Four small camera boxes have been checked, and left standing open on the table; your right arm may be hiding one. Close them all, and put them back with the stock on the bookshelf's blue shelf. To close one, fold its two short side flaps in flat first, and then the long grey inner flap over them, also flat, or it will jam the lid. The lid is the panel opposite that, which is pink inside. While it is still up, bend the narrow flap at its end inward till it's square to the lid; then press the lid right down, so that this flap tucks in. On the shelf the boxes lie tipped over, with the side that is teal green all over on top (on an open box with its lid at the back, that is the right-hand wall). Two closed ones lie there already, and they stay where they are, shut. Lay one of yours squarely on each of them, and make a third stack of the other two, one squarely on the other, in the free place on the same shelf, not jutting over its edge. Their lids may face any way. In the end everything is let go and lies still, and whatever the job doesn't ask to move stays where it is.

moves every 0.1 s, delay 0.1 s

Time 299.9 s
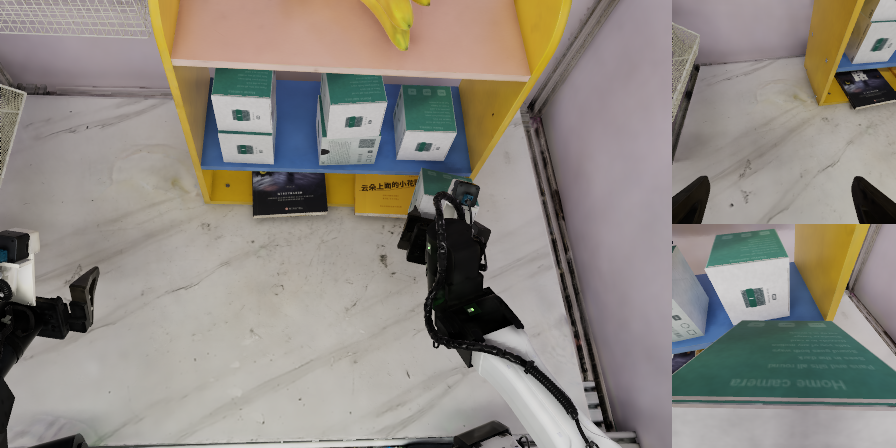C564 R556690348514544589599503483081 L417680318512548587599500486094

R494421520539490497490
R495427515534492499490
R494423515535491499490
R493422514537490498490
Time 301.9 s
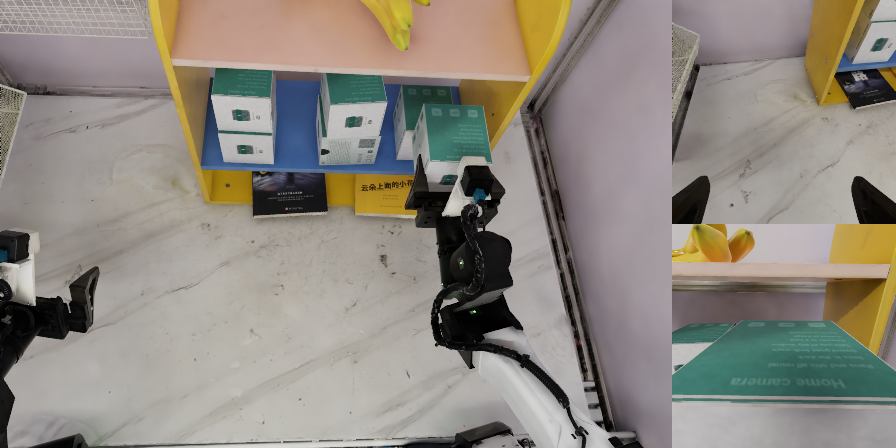C564 R553663356499493600600499501081 L417680318512548587599500486094

R501503501
R500504500
R500504500
R500504500
R501504500
R501503500
R500502500
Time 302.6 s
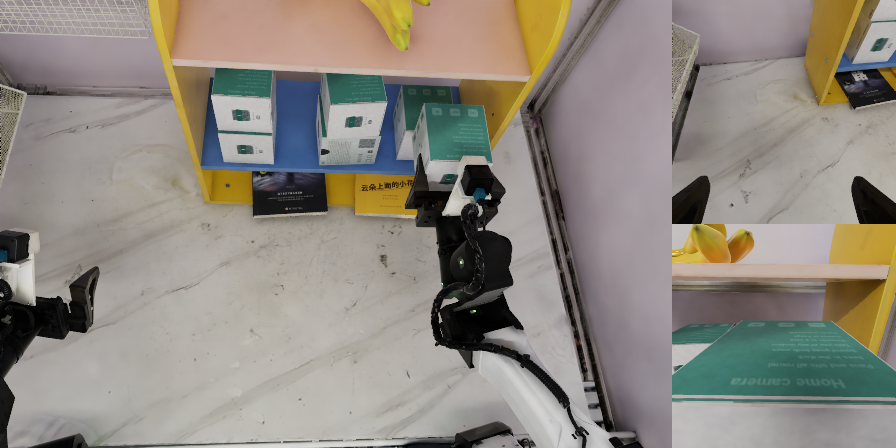C564 R553663356499493600600499501081 L417680318512548587599500486094

hold
hold
hold
hold
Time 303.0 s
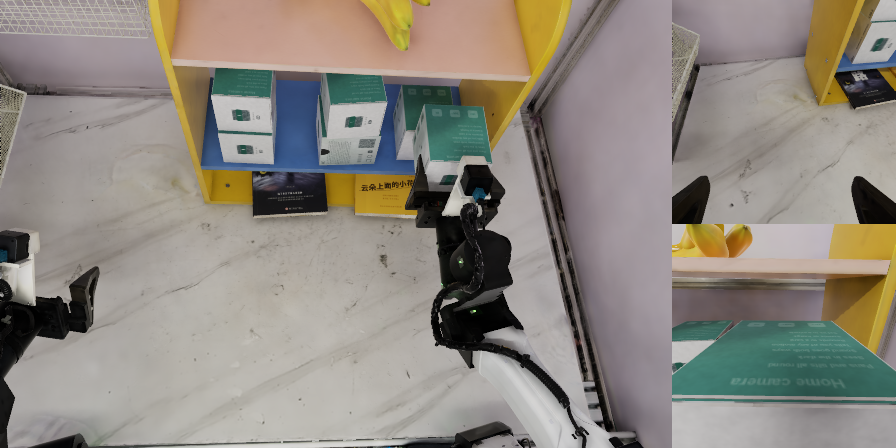C564 R553664357499494600600499501081 L417680318512548587599500486094

hold
R500501513
R500502527
R499505538500499499490
R499508542
R498508541
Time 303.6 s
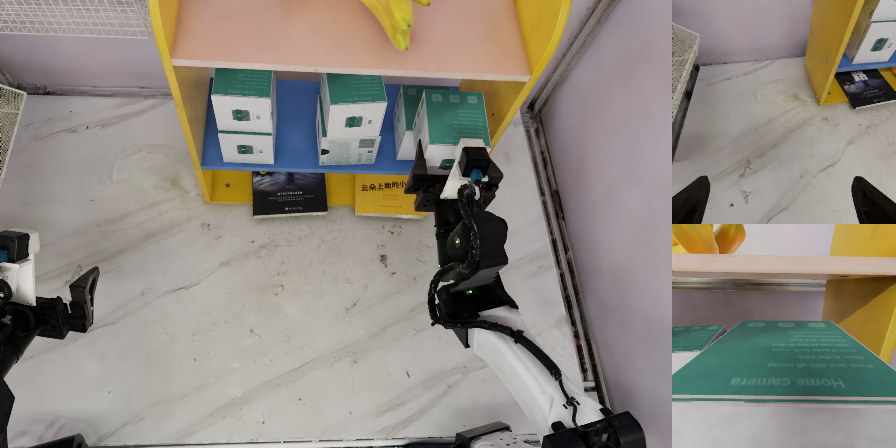C564 R554665366501496600600499499081 L417680318512548587599500486094

R497505541502496500490
R496503539503496500490
R497504538502496500490
R496507534502497500490
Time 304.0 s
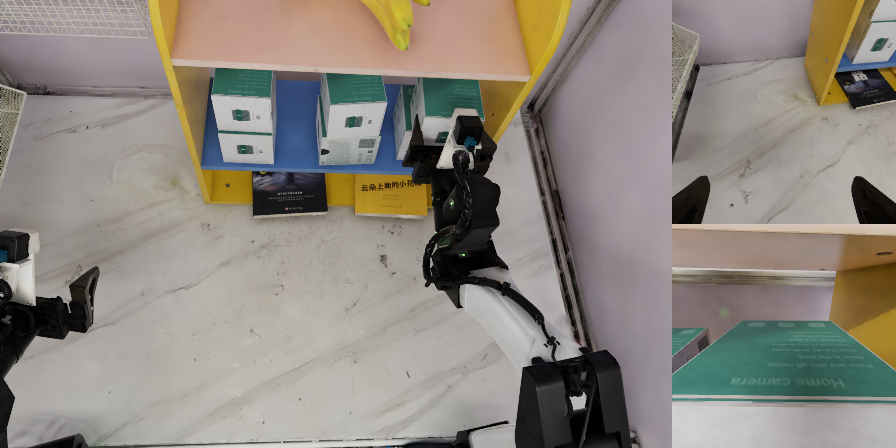C564 R554666378501496600600498499081 L417680318512548587599500486094

R496509531502497500490
R497512528
R497514526
R498515520
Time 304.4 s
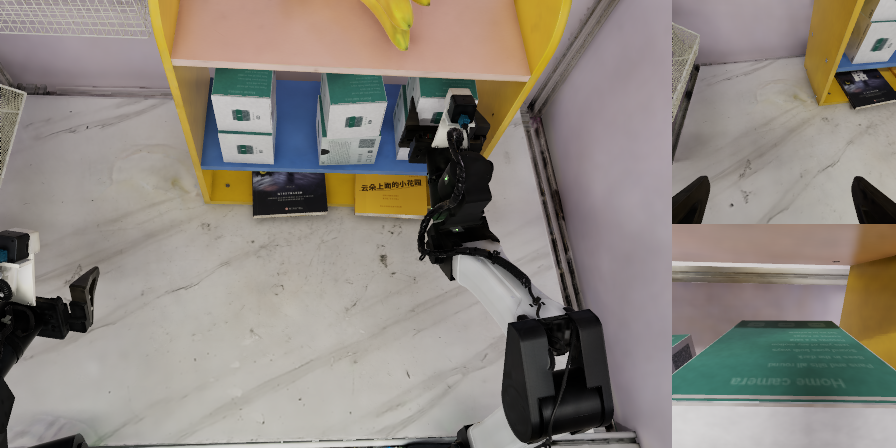C564 R553668387500495600600498500081 L417680318512548587599500486094

R498516514
R498516508
R498516505
R498512503
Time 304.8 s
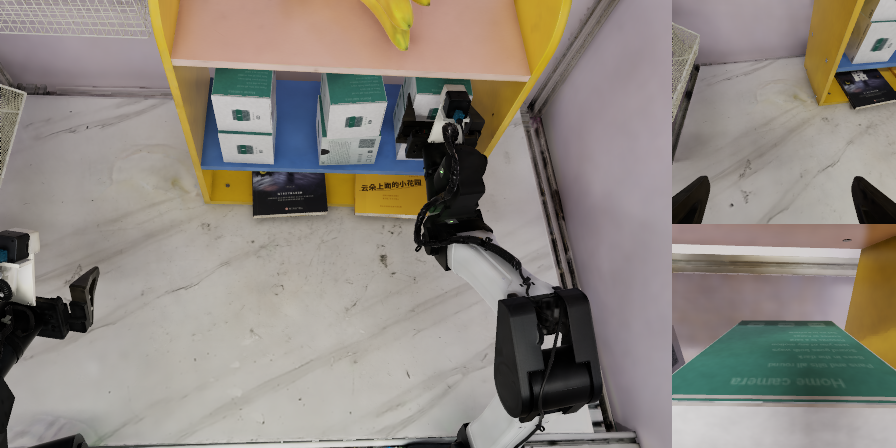C564 R553672391499495600600498500081 L417680318512548587599500486094

R499511502
R499511501500498500514
R499512501
R499514501499498500496
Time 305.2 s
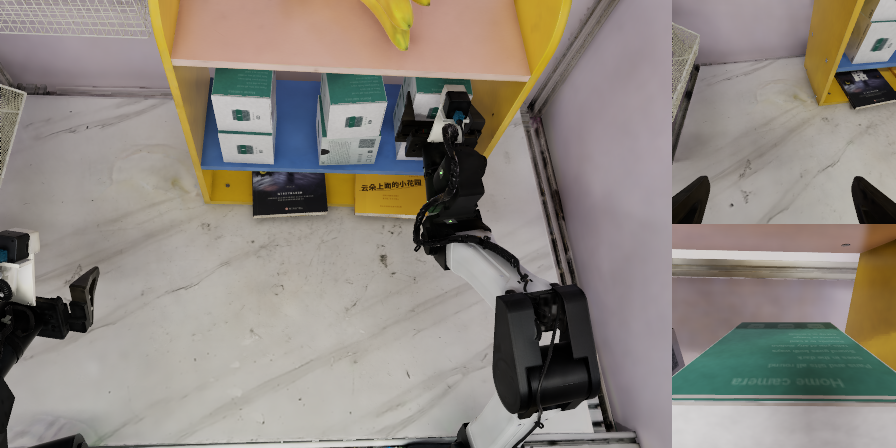C564 R553670391499492600600498501088 L417680318512548587599500486094

R498521502496498499488
R498526503493499499494
R499526502493499499500
R499526502492499499500
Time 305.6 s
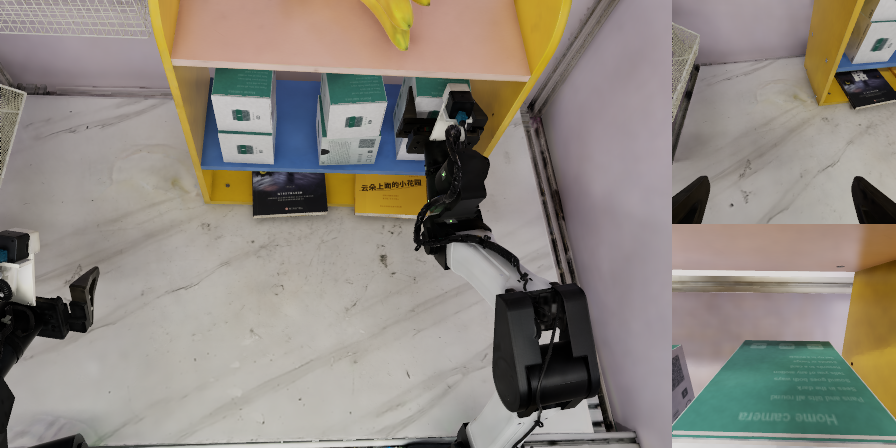C564 R553668391498487599600499501084 L417680318512548587599500486094

R499525502492499499500
R499525501492500499511
R499524501492500499511
R499521501493500499507
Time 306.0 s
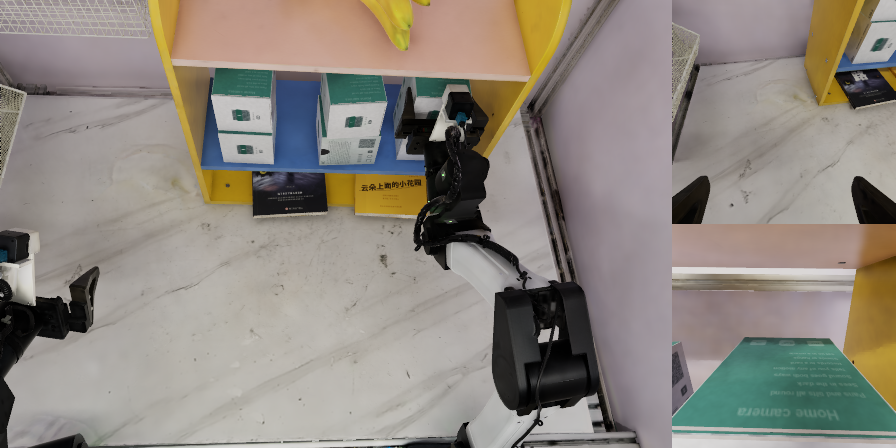C564 R553674392498493600600498502093 L417680318512548587599500486094

hold
R500484499504500501500
R500480498506500501500
R500480499506500501500
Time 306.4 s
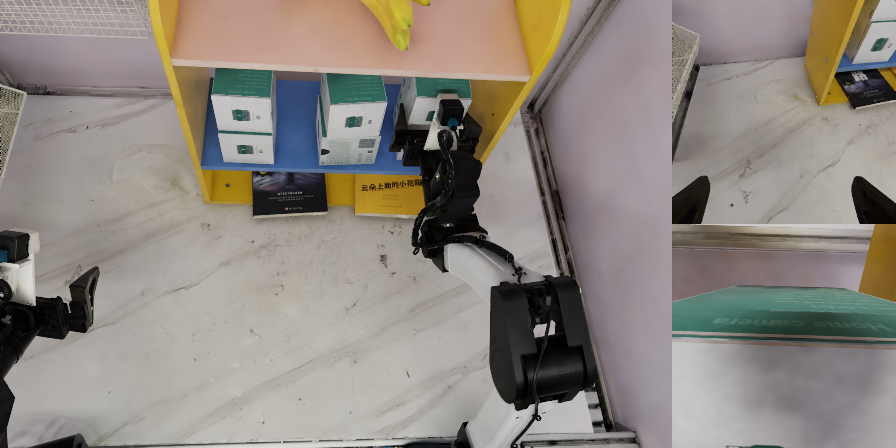C564 R553679392498499600600497502093 L417680318512548587599500486094

R500481499506500501500
R500481493506500501500
R500481487505500501500
R501484482504501501500
R502491480
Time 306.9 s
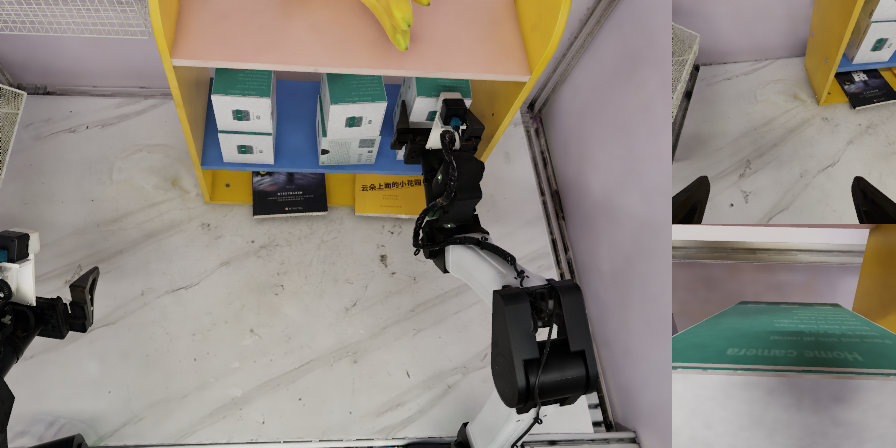C564 R553674390498495600600498502093 L417680318512548587599500486094

R501498479
R500502479
R499501472
R499498469
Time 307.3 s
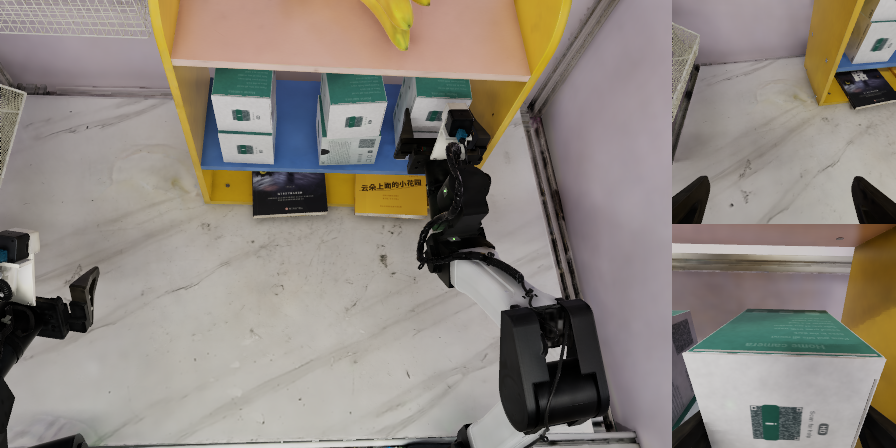C564 R554674383497495600600498503093 L417680318512548587599500486094

R500497470
R500497480
R501501484
R500505485
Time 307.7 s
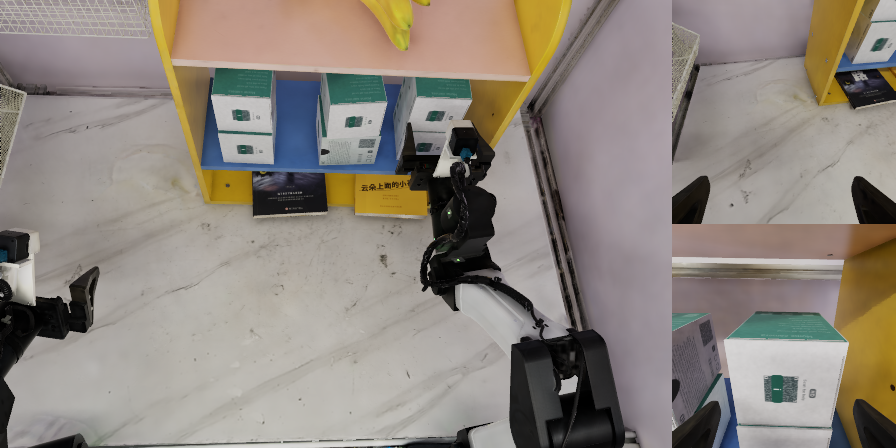C564 R553671376497493600600498503093 L417680318512548587599500486094

R500506484
R500503485
R500502487
R500504488
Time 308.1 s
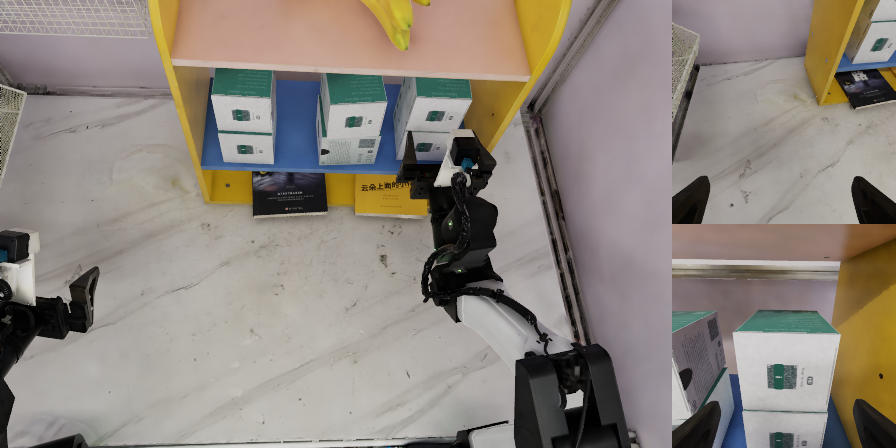C564 R553671372497493600600499503093 L417680318512548587599500486094

R500505489
R501506489
R501506491
R500507494
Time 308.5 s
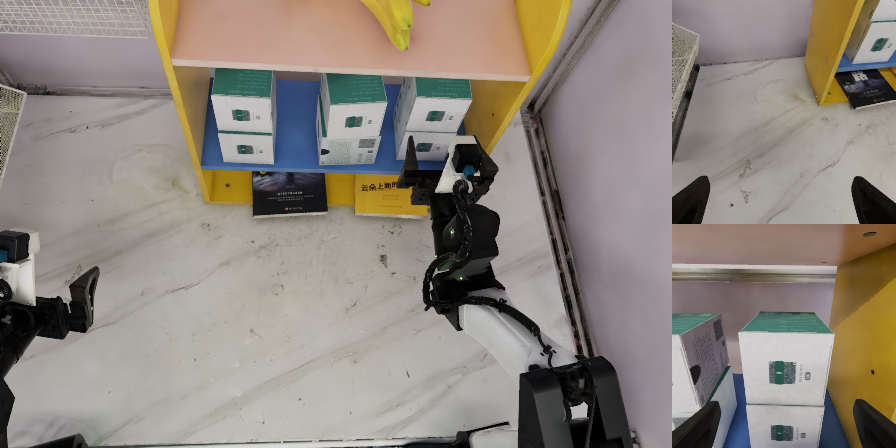C564 R554670369497492600600499503093 L417680318512548587599500486094

R500508496
R500509497497501499500
R500509497497501499500
R500509497497501499500
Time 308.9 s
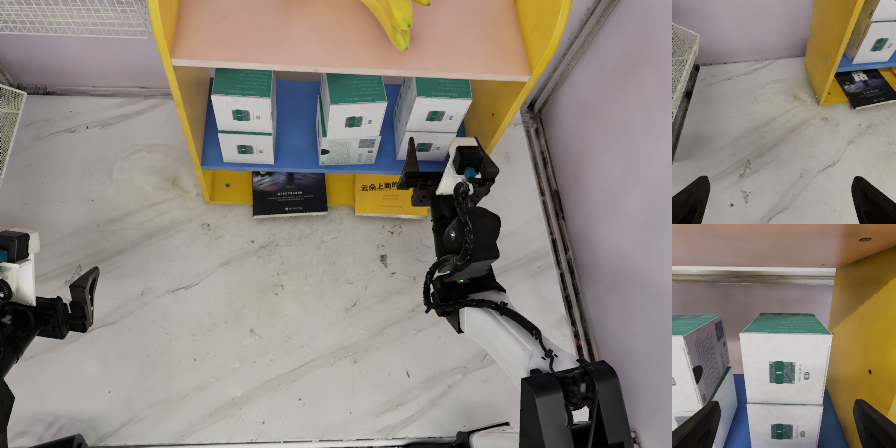C564 R554670369497492600600499503093 L417680318512548587599500486094

R500508498
R500506499
R500503500
hold
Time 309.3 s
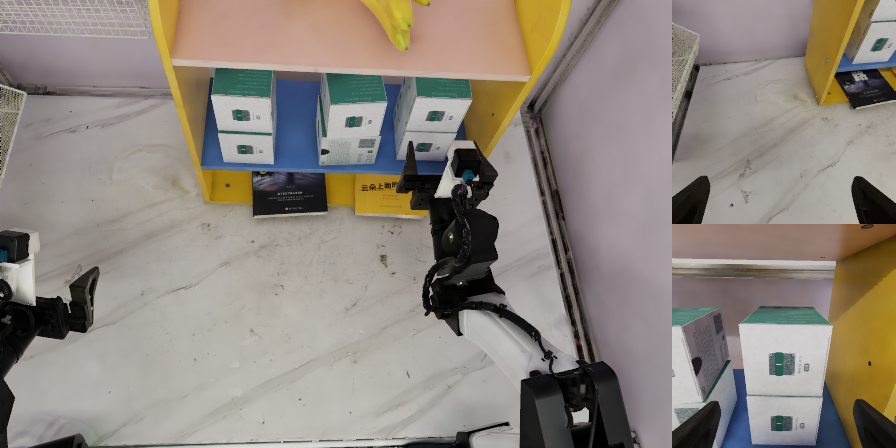C564 R554672368498494600600499502093 L417680318512548587599500486094

hold
hold
hold
hold
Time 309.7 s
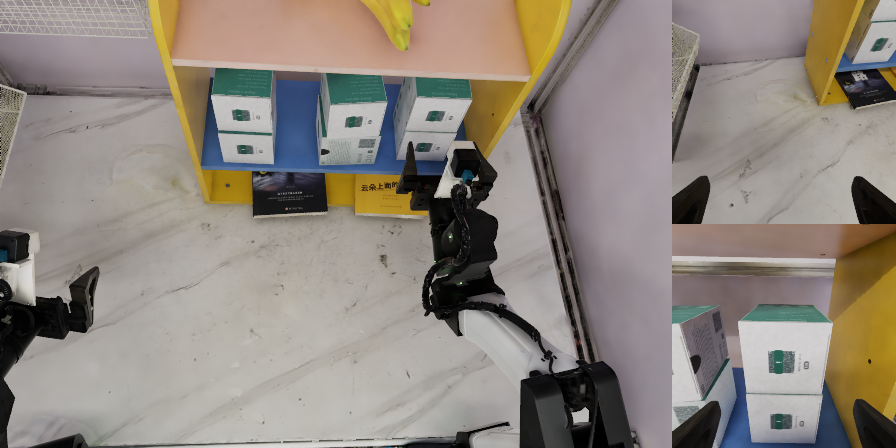C564 R554672368498494600600498502093 L417680318512548587599500486094

hold
hold
hold
hold
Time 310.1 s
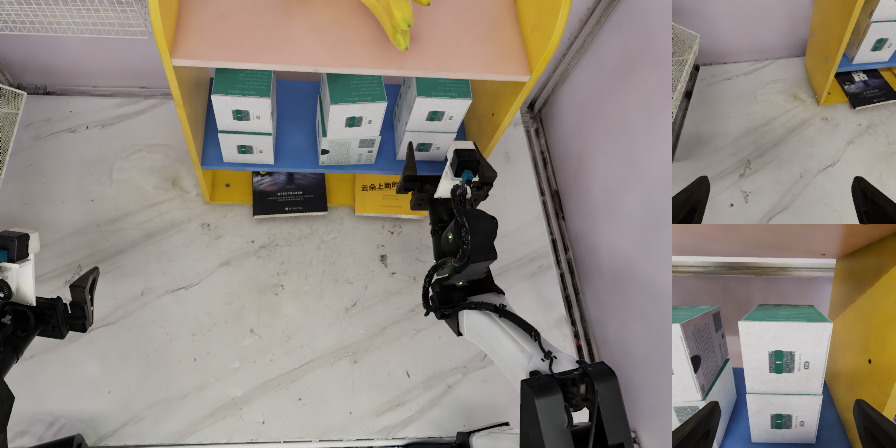C564 R554672368498494600600498502093 L417680318512548587599500486094

hold
hold
hold
hold
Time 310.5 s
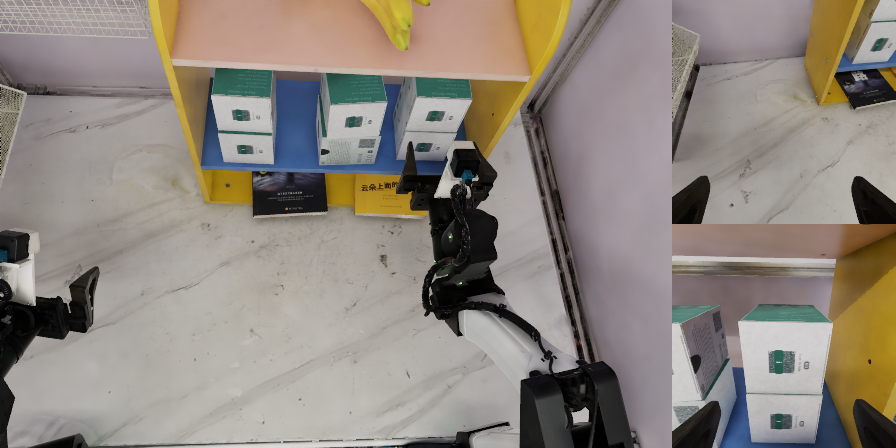C564 R554672368498494600600498502093 L417680318512548587599500486094

hold
hold
hold
hold
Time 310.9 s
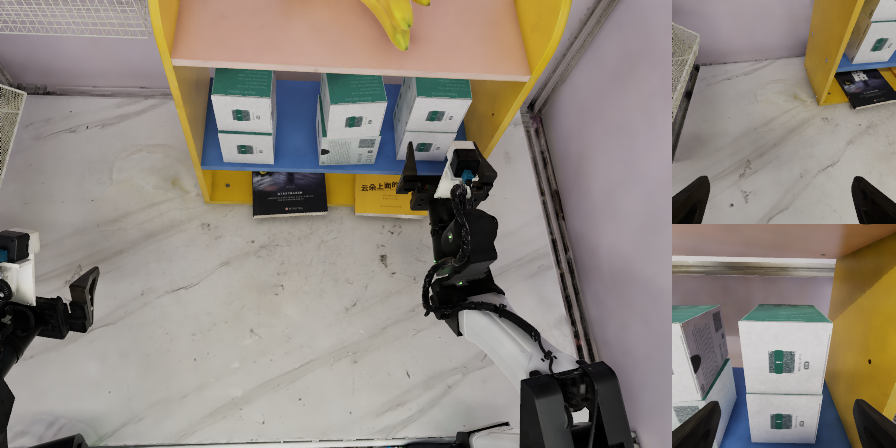C564 R554672368498494600600498502093 L417680318512548587599500486094

done
